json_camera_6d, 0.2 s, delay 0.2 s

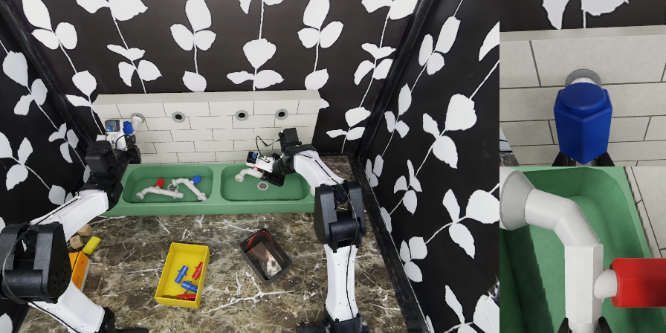R 52 34 992, -50 29 82, 25 -86 45, 18. L -385 -90 881, -3 -67 74, 100 0 4, 21. Camera 889, 0 -67 -74
{"right": {"position": [0.052, 0.034, 0.992], "rotation": [-0.831, -0.430, -0.353, 0.250, -0.856, 0.453], "gripper": 0.018}, "left": {"position": [-0.385, -0.090, 0.881], "rotation": [0.029, -0.741, -0.671, 0.999, 0.000, 0.043], "gripper": 0.021}}

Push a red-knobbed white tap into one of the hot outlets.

{"right": {"position": [-0.018, 0.017, 0.974], "rotation": [-0.712, -0.153, -0.686, -0.020, -0.971, 0.237], "gripper": 0.000}, "left": {"position": [-0.386, -0.093, 0.884], "rotation": [0.404, -0.692, -0.598, 0.911, 0.251, 0.326], "gripper": 0.000}}
